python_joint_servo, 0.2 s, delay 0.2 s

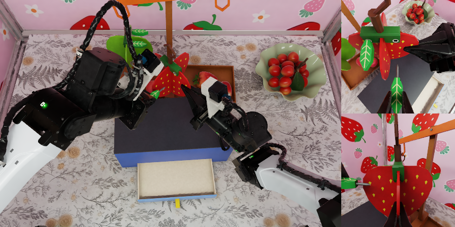R joints 32 88 37 59 -13 1, 356 -37 268, 70 70 12, 71 -71 1, 3. L joints -37 85 91 -52 7 6, 310 51 302, 48 -52 -71, -72 -70 3, 15. Camera 5 -6 867, 43 1 -90, 0 -100 -1
right.servo_j([0.561, 1.537, 0.638, 1.024, -0.231, 0.017])
right.gripper.move(0.003)
left.servo_j([-0.638, 1.487, 1.586, -0.903, 0.130, 0.105])
left.gripper.move(0.015)

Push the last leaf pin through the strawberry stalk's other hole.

right.gripper.move(0.000)
left.servo_j([-0.645, 1.491, 1.618, -0.876, 0.121, 0.106])
left.gripper.move(0.000)
